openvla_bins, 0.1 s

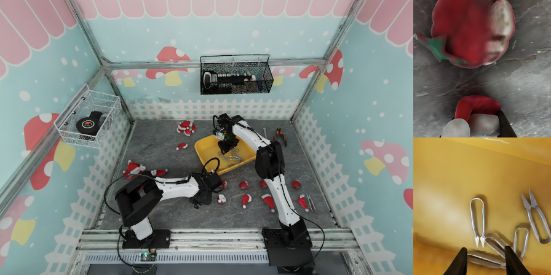R 110 76 984, -8 61 79, 78 -46 43, 39. L -26 313 862, 1 51 86, 100 6 -4, 34. Camera 884, 0 -63 -78

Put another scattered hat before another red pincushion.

127 129 130 128 128 127 109 128 128 128 128 128 128 79
